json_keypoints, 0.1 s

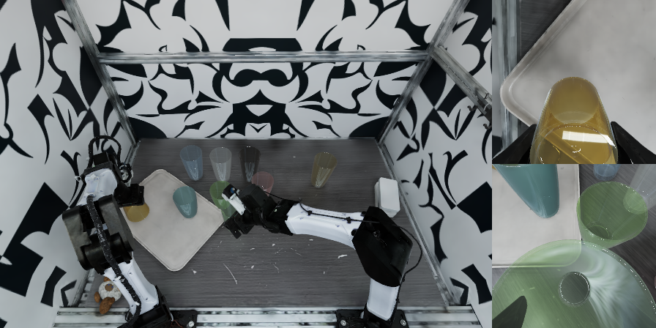R 305 94 97, 41 53 -74, 79 -61 -1, 89. L 365 467 78, 22 3 -97, 14 -99 0, 70. Camera -118 66 894, 63 -1 -78, 0 -100 0
{"right": {"points": [255.9, 29.5, 185.3, 262.0, 127.1, 96.9, 348.1, 60.2, 96.2]}, "left": {"points": [337.7, 463.9, 194.8, 370.8, 422.6, 78.0, 358.5, 511.5, 77.7]}}

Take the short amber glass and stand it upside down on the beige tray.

{"right": {"points": [262.2, 38.6, 195.0, 270.3, 139.8, 110.7, 357.7, 73.1, 110.6]}, "left": {"points": [337.9, 463.1, 189.6, 372.2, 412.8, 72.5, 357.2, 521.5, 72.9]}}
